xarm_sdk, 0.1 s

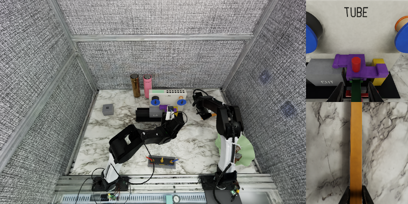R 431 -338 25, 11 -47 -88, -96 -29 3, 16. L 385 -40 137, 95 -1 -30, -1 -100 0, 37. Camera -118 64 887, 63 0 -78, -1 -100 -1
right.set_servo_cartesian([430.6, -338.4, 25.3, 177.8, -28.6, -71.8])
right.set_gripper_position(145)
left.set_servo_cartesian([385.3, -40.4, 137.0, -179.8, -72.5, -1.0])
left.set_gripper_position(334)

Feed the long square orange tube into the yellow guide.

right.set_servo_cartesian([435.5, -338.8, 54.4, 180.4, -29.8, -73.1])
right.set_gripper_position(0)
left.set_servo_cartesian([385.4, -40.5, 137.2, -180.0, -72.6, -0.8])
left.set_gripper_position(344)
